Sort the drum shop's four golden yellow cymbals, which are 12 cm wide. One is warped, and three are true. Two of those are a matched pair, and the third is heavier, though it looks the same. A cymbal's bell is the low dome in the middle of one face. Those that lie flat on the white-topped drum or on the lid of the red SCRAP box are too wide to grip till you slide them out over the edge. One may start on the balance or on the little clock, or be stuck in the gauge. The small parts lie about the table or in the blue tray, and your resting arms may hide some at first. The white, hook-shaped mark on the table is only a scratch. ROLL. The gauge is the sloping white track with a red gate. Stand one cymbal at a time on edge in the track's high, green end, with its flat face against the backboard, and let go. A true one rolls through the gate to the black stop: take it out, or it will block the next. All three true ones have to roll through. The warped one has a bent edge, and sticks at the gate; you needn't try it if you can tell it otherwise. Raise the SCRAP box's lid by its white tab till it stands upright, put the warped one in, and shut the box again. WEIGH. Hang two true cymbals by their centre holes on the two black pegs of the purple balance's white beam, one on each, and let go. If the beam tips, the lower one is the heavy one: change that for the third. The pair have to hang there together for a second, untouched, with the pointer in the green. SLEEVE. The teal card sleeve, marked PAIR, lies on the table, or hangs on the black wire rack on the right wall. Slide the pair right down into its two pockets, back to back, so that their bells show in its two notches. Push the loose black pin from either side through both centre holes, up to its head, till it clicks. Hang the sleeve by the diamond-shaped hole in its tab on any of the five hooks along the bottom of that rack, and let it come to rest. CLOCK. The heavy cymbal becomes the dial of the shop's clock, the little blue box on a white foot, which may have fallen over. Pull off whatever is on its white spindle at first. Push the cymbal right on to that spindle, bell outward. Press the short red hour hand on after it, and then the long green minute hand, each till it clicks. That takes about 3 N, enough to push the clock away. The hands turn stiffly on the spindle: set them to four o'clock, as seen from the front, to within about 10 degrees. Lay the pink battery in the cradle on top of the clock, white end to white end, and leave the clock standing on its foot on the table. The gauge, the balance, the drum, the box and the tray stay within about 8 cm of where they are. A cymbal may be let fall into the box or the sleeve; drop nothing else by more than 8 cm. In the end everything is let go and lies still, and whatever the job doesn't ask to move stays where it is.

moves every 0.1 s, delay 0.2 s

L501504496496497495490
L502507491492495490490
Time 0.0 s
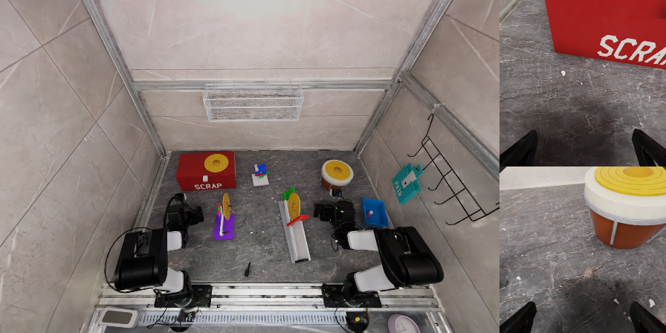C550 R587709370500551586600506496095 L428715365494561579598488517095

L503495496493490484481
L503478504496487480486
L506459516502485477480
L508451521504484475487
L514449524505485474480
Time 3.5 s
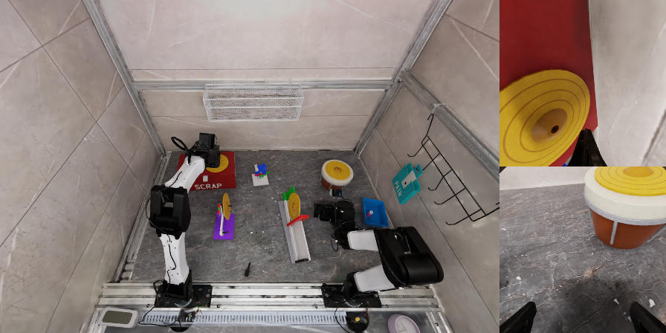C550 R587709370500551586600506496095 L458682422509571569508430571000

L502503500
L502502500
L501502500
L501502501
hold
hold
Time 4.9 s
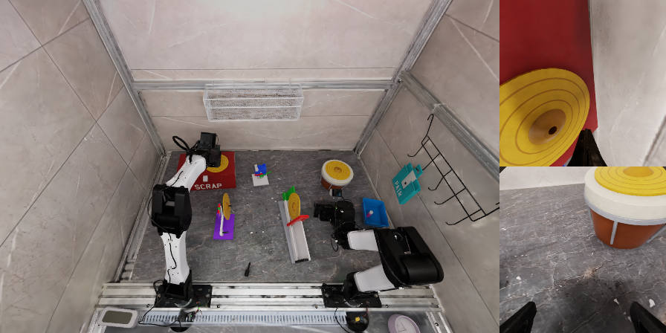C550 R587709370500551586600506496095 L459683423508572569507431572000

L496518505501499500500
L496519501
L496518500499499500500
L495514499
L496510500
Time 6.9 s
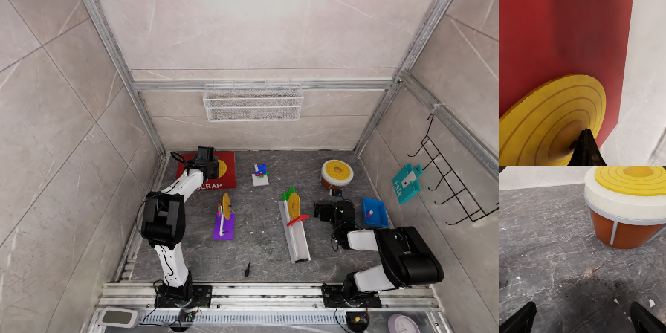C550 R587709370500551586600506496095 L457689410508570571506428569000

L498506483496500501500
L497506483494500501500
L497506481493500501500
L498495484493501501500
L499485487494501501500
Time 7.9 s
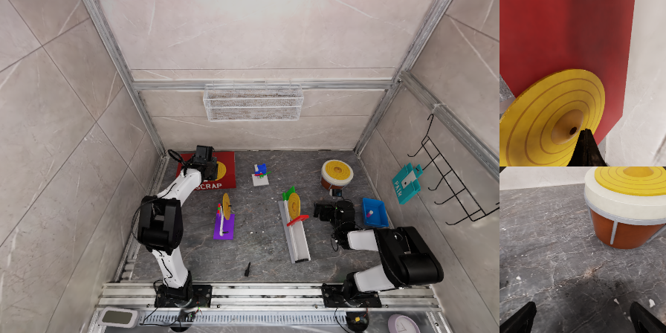C550 R587709370500551586600506496095 L456684405508573568510432572000

L484440462524504502500
L490450472528502499500
L494457480530501498500
L497470486531500496514
L499475488533500495512
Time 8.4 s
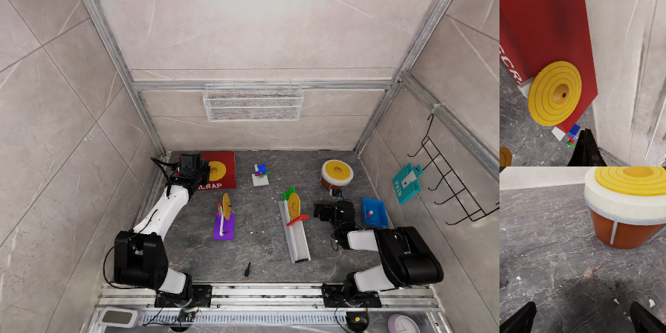C550 R587709370500551586600506496095 L452667392509557581514418556000

L500483491535499493526
L502486492538499492516
L503493494536498491526
L505498495534498492518
L505501497531498492509
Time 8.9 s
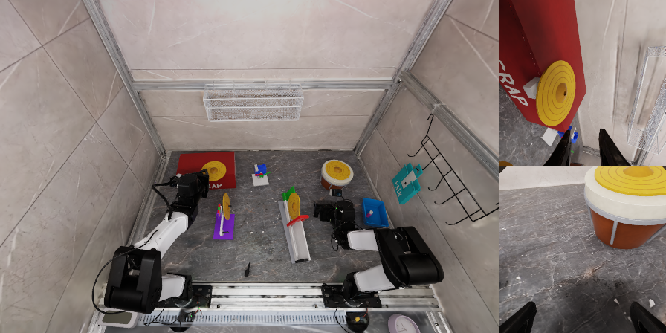C550 R587709370500551586600506496095 L452674385510529595507404529036

L502491497526499493500
L501484497521499495500
L500479497517500496500
L501490496511500498500
L501502495505501499500
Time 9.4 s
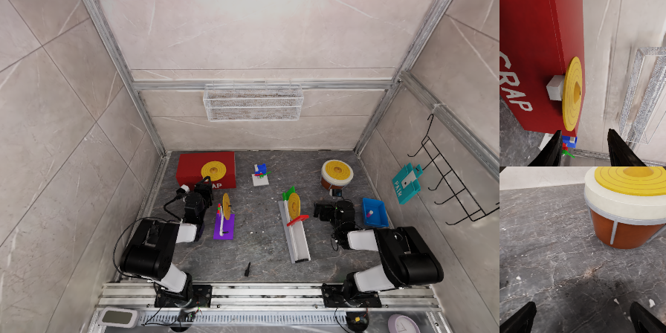C550 R587709370500551586600506496095 L453683385510513599502401513045

L501505494503501499500
L501503494502501499500
L501503494
L502502494502501500500
L501504494
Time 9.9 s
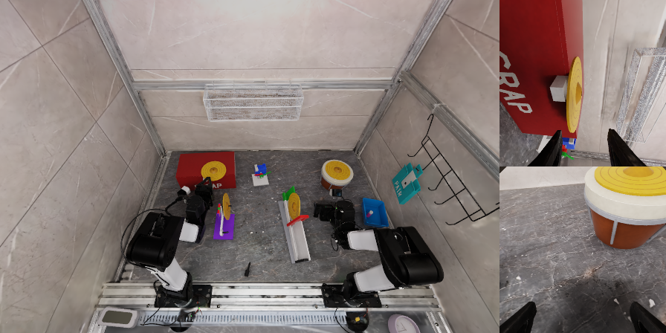C550 R587709370500551586600506496095 L453685385510511599501401511045

L501505494501501500500
L501502494
L501499494
L500496494
L500496495
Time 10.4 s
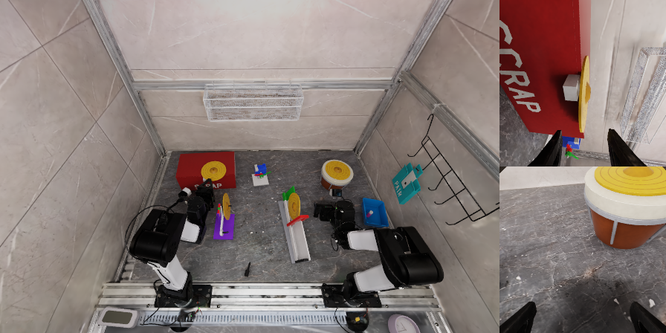C550 R587709370500551586600506496095 L454688385510513599501401513045

L500497495
L500497495
L500497496
L500497497
L500497499
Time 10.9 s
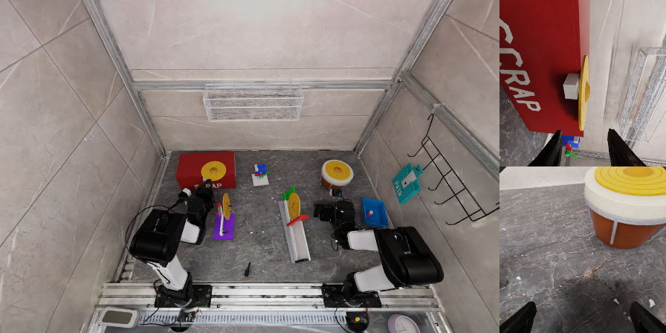C550 R587709370500551586600506496095 L454688384510512599501401512045

L500498499
hold
hold
hold
L500500502
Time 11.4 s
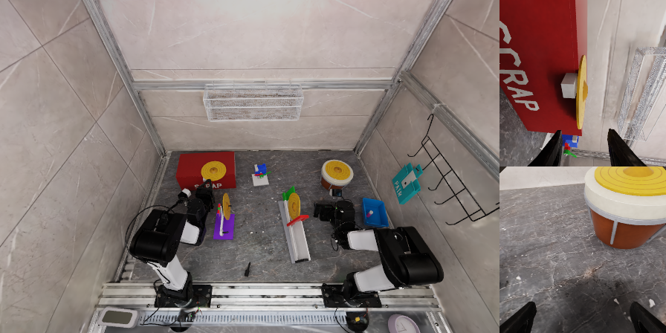C550 R587709370500551586600506496095 L454688384510510599500401510045

L500501503499500500500
L500502509
L500503515498499501500
L500503523
L499504526
L498506524
L498507521
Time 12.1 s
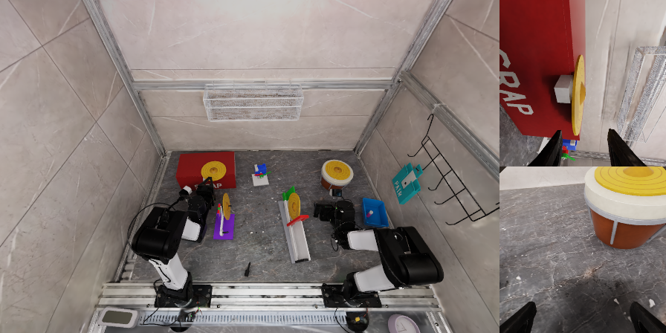C550 R587709370500551586600506496095 L455687388510510599500400510045

L498506515498499501500
L498505512
L497505508
L497504506
L497504505498499500460
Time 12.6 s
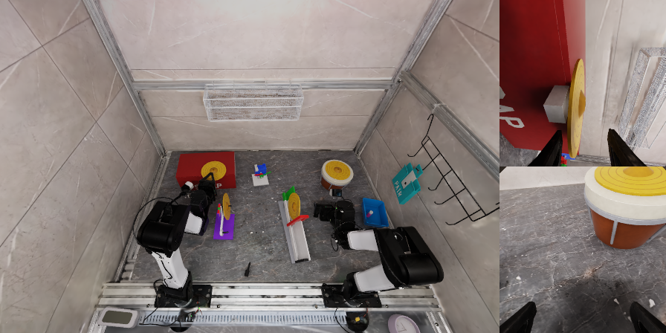C550 R587709370500551586600506496095 L455688394510510599500401510045

L497504505498499500460
L497503505499499500476
L497502505
L497502504
L498502502
